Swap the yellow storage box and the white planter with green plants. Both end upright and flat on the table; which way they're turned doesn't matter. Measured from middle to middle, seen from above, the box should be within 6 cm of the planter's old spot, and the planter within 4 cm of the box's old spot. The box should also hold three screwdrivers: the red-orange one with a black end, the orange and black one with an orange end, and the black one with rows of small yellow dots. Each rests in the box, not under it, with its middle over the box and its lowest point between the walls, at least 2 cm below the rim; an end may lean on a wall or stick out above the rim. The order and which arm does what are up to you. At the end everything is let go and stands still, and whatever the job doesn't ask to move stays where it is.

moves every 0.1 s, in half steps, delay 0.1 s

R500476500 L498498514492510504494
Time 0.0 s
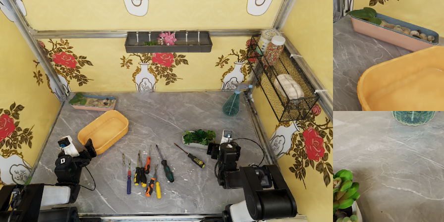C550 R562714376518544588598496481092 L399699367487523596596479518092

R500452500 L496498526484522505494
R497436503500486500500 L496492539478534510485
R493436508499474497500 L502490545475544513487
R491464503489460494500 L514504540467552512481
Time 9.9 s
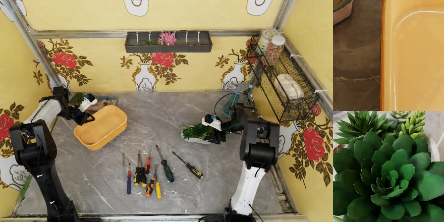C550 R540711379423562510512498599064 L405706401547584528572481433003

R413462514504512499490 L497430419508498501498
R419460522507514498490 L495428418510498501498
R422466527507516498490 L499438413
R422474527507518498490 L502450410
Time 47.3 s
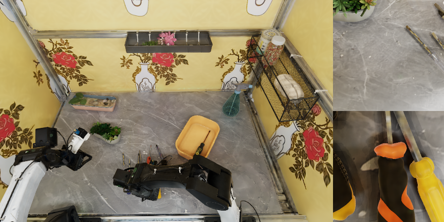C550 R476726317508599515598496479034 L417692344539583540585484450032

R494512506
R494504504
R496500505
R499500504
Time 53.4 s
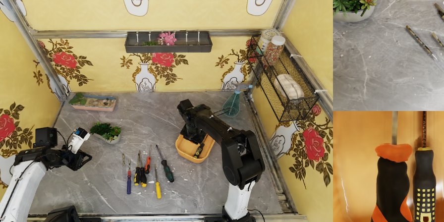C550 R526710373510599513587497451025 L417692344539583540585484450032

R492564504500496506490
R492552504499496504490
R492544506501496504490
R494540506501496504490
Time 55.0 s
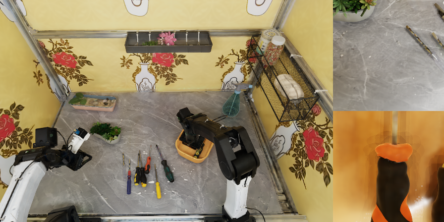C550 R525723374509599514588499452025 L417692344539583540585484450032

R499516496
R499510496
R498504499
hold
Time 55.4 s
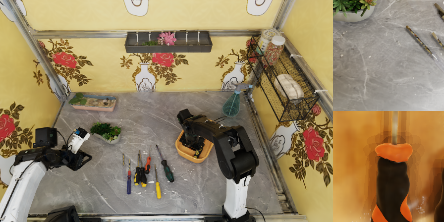C550 R525725373508599513588499453025 L417692344539583540585484450032

hold
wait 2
R500500500500500500514
R500500500500500500509
R500500500500500500508
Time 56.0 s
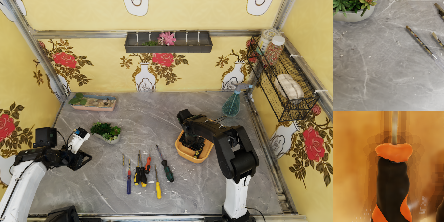C550 R525725373508599513588499453030 L417692344539583540585484450032

hold
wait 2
R500476500
R500452500
R496414501
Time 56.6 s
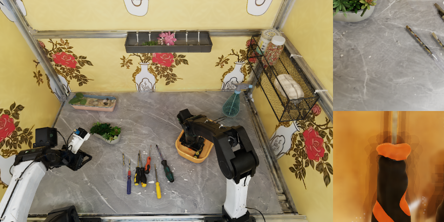C550 R525725373508599512588498453034 L417692344539583540585484450032

R491382501
R473376491504494501500
R460384481504490501500
R442418464500484500500
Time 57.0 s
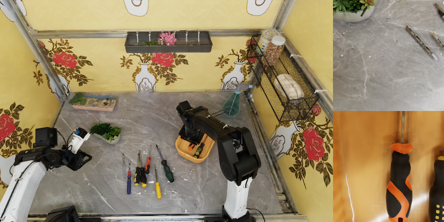C550 R522710375507599515589500455034 L417692344539583540585484450032

R430444456499482497500
R426464457499482497500
R424474463501482498500
R424482469501484498500
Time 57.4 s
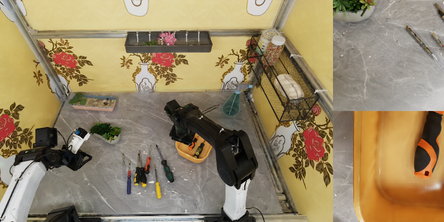C550 R509705368506599514594499467034 L417692344539583540585484450032

R423492471501486498500
R423496473501486496500
R421496472501486496500
R422494475503484497500
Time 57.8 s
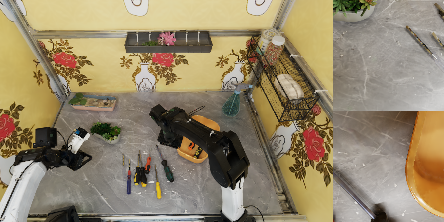C550 R498706363505599514597499476034 L417692344539583540585484450032

R422492475503484497500
R425494473503484497500
R426496474501486496500
R451494482501492496500
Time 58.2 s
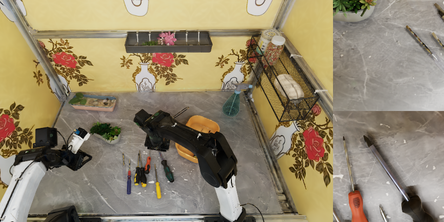C550 R484706359503599514599499487034 L417692344539583540585484450032

R461500485501494496500
R465504484503494497500
R461506485503492497500
R466504487503494497500
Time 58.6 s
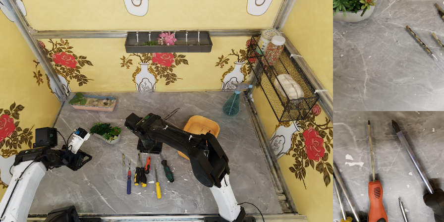C550 R477708356503599514600498492034 L417692344539583540585484450032

R475506494
R486508498
R487510500
R487512500504500499500
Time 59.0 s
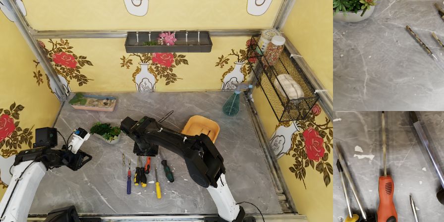C550 R474710354503599514600497495034 L417692344539583540585484450032

R486514498
R489516496
R489518494
R494518494
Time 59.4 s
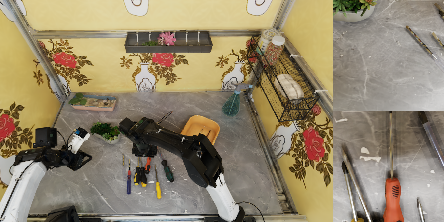C550 R472712354502599514600498496034 L417692344539583540585484450032

R497514495
R499508496
R499506497
R501506496
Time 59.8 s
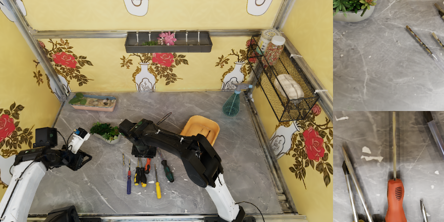C550 R472713354502599515600498495034 L417692344539583540585484450032

R501506496
R501504498
hold
hold
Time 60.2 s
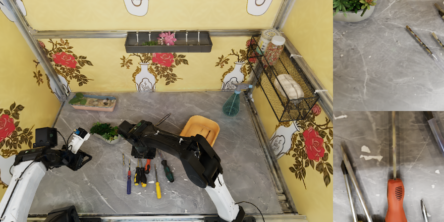C550 R472714354504599515600497495034 L417692344539583540585484450032

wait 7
R501516498500498500500
R501536496500496500500
R503554497
R503564497
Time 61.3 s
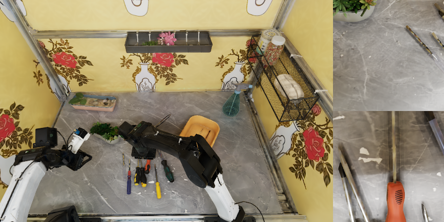C550 R472718353504599515600496495034 L417692344539583540585484450032

R498558499
R495550503503496503500
R495538503503496503500
R495528503503496503500
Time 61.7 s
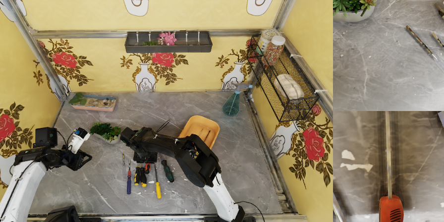C550 R473725353505599515600496495034 L417692344539583540585484450032

R495518503
R498514499
R501510498
R503510497
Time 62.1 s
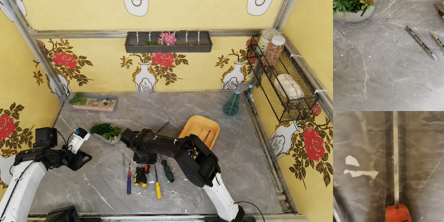C550 R472726354503599516600498495034 L417692344539583540585484450032

R504510495499496497466
R504510495499496497466
R503510497498496499484
R504510495498498499484
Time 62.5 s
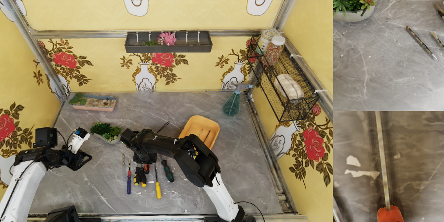C550 R472726354503599516600498496017 L417692344539583540585484450032

R506510496499498497484
R506498496
R506484496
R506460496
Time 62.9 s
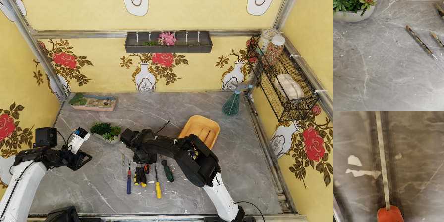C550 R472726354503599517600498497017 L417692344539583540585484450032

R505436497
R503404499
R497376503
R497370503
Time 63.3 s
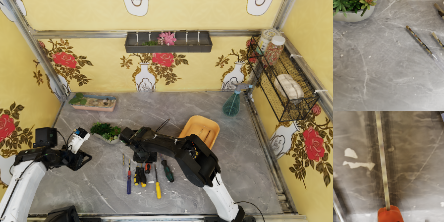C550 R472721353505599515600495497017 L417692344539583540585484450032

R503372499
R508400496
R508426494
R508446494
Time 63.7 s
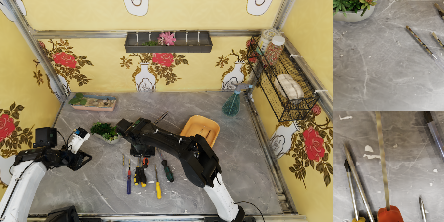C550 R471711354505599515600495497017 L417692344539583540585484450032

R503452497503502505490
R500452500504502508490
R497450503505502510490
R494454504505500510490
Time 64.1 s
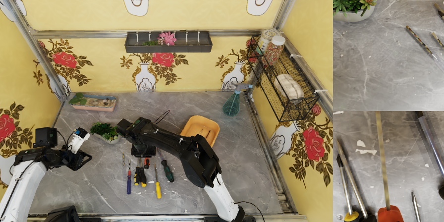C550 R473710353507599514600493498017 L417692344539583540585484450032

R494464504504500508490
R497484503
hold
R503510497
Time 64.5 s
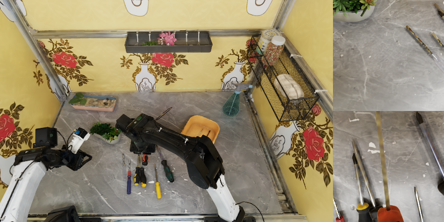C550 R472703353503599517600498497017 L417692344539583540585484450032

R503510499
R501510498
R501510498
R501510498
R503510499
R503510499
R502510501
R502508501
R500508500
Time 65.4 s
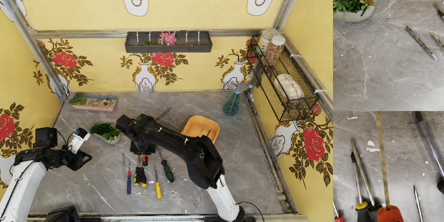C550 R472704353503599516600498497017 L417692344539583540585484450032

R500506500
R500506500
R499506502
R499504502
R497504501
R497504501
hold
R521500513501506503490
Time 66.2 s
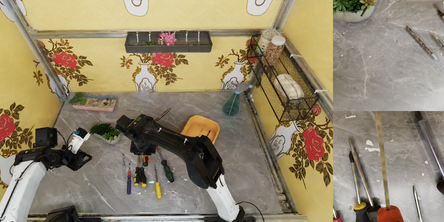C550 R472705353504599515600497498017 L417692344539583540585484450032

R542498526501510504490
R563494538503516505490
R572474549507520511490
R569456552511520516490
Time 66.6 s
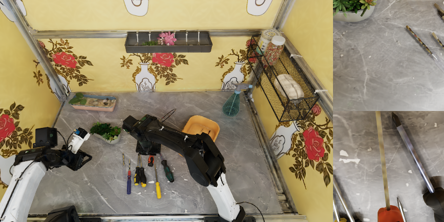C550 R480710356507599512599493492017 L417692344539583540585484450032

R565452551511520516490
R564458550511520516490
R566468549510520514490
R569472546508518513490
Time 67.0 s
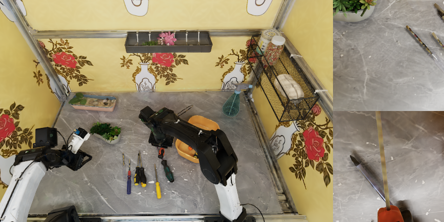C550 R493708366505599514597498478017 L417692344539583540585484450032

R569468548508518513490
R569466548510518514490
R567466547510518514490
R567466545511518512490
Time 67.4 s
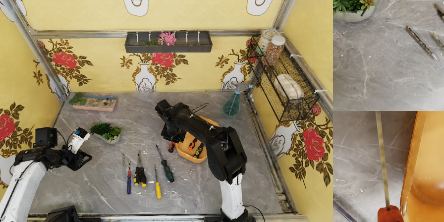C550 R506708373503599513594501466017 L417692344539583540585484450032

R567466545511518512490
R567472545511518512490
R570478544511518512490
R557502539510512509490
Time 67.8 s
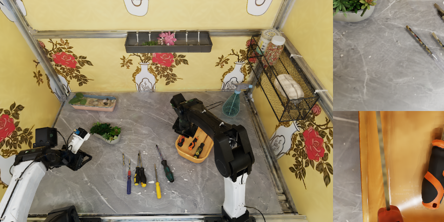C550 R517708380502599514590505457017 L417692344539583540585484450032

R542522533510508508490
R518516521509502505490
R501526515509498505490
R493530515509498505490
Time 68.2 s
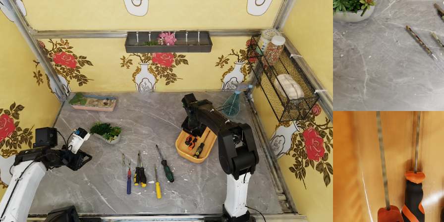C550 R525712384501599516587507451017 L417692344539583540585484450032

R494540511507498504490
R494530511505498504490
R494526513505498504490
R494520511506500502490
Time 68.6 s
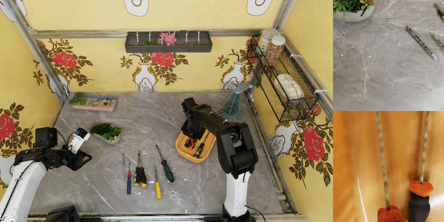C550 R524718384500599516588508452017 L417692344539583540585484450032

R495520509
R496520505
R498518508
R498516506
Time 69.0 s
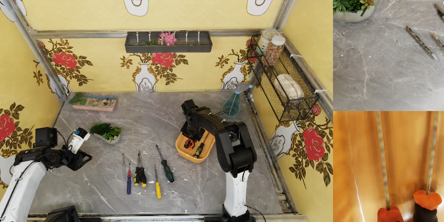C550 R524722385499599517588509453017 L417692344539583540585484450032

R498516506
R501514504
R501510504
R501504504
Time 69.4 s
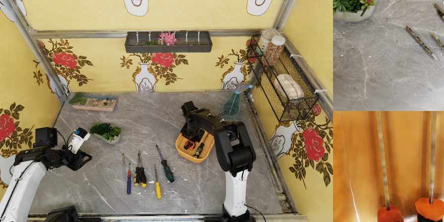C550 R524724385499599517588509453017 L417692344539583540585484450032

R498500506
hold
hold
R499500502502500501514
R499500502502500501509
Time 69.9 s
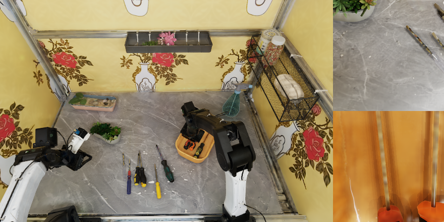C550 R524725385499598518588509453017 L417692344539583540585484450032

R500500500502500501507
hold
hold
R499496502
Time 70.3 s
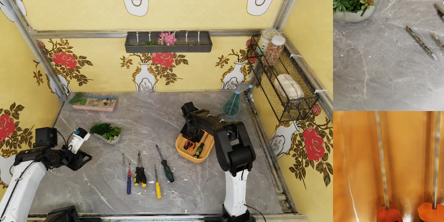C550 R524725385499598518588510453025 L417692344539583540585484450032

R499476502
R499458502
R499428502
R500398506
R498374506
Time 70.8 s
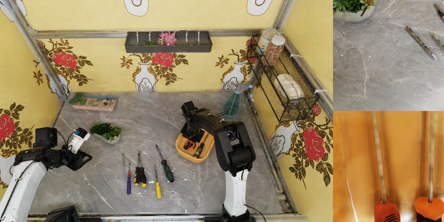C550 R524723385500599516588508452025 L417692344539583540585484450032

R499362502
R502374494
R506392489
R506428483
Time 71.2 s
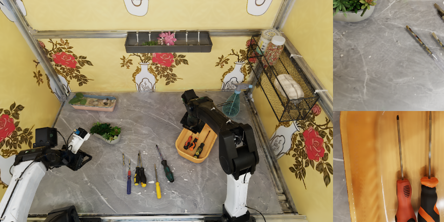C550 R523706388498598520587511453025 L417692344539583540585484450032

R506454483
R505470485
R503470490
R501470496
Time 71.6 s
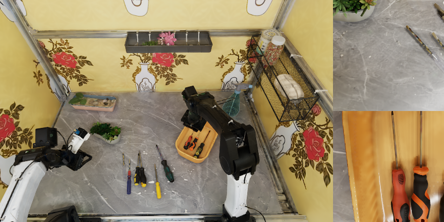C550 R524702386500599516588508452025 L417692344539583540585484450032

R500468500
R499470502506500502500
R499476504
R499488502
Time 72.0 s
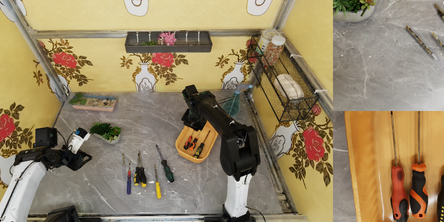C550 R524699385499598518588509453025 L417692344539583540585484450032

hold
hold
hold
hold
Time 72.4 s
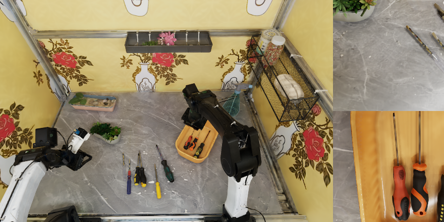C550 R524698386499598519587510453025 L417692344539583540585484450032

hold
hold
hold
hold
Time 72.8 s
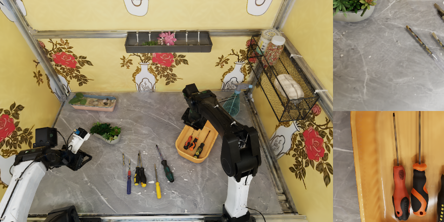C550 R524698386499598519587510453025 L417692344539583540585484450032

hold
hold
hold
hold
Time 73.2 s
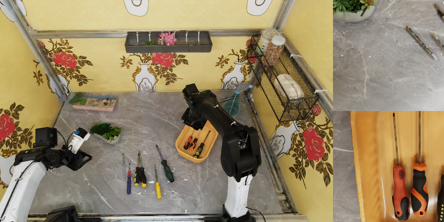C550 R524698386499598519587510453025 L417692344539583540585484450032

hold
hold
hold
hold
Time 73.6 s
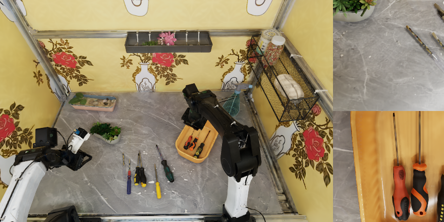C550 R524698386499598519587510453025 L417692344539583540585484450032

done
